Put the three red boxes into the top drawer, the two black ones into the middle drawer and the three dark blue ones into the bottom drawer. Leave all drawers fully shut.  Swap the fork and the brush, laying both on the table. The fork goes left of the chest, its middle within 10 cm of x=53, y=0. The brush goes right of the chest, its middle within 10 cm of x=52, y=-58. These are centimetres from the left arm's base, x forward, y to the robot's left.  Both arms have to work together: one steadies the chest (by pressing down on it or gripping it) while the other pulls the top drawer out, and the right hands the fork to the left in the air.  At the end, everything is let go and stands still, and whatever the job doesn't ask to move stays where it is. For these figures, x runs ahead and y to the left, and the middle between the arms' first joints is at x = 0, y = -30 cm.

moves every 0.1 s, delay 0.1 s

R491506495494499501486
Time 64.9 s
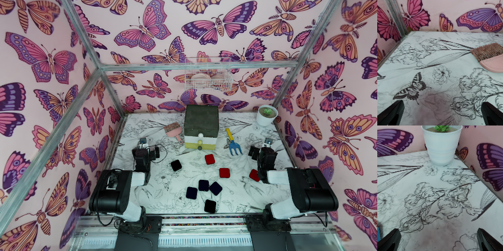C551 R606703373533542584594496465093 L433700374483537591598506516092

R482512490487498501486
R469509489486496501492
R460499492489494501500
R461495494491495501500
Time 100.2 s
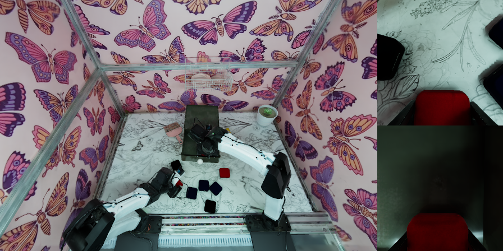C551 R521683356504593536600499491060 L481719325544579542568501426059

R503505499498499501510 L489518485493500506460
R501502499499499501509 L485505482490498508490
R499500499 L481493479487497509490
R503486497502500500500 L483471483489494508490
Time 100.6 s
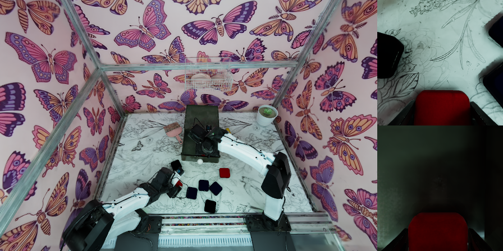C551 R521683356504593537600499491070 L480718323542582539568500426059

R508473496506501499500 L488452492494492505490
R511456496511501499500 L493441500497487503490
R511443494516500500500 L495441503497484503490
R517449482514498501500 L494452503495483505490
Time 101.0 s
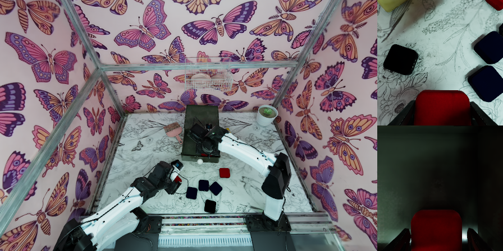C551 R521677356506590542600498492070 L481696325541580543572500431059

R524461471510497501500 L493462503495484505490
R529477464506497499500 L492471503495484506490
R529490463504496499500 L493472504496485505490
R525495465503496500500 L495468506497485504490
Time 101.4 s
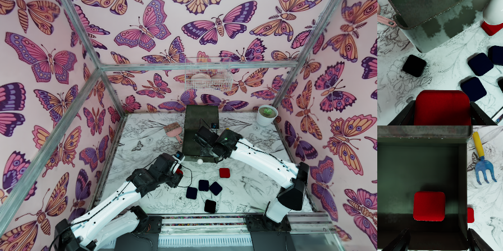C551 R527666346502586551600500497070 L482682327536581546580499440059

R523495466504496502500 L496464508499485503490
R516493478504498503500 L495476505499488503490
R513503484505499504515 L499479509499488503490
R511514489505500505515 L502480514499486503490
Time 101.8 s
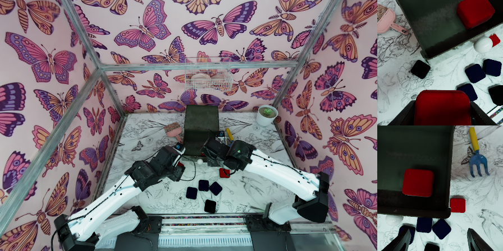C551 R532665337498585553600501502075 L484670330532581550585499447059

R511524487506499505509 L508472521500485502490
R506516491506499507500 L506476518501487501490
R505516498506501508500 L509485522501487500490
R506521504506503507500 L513493526501486501490
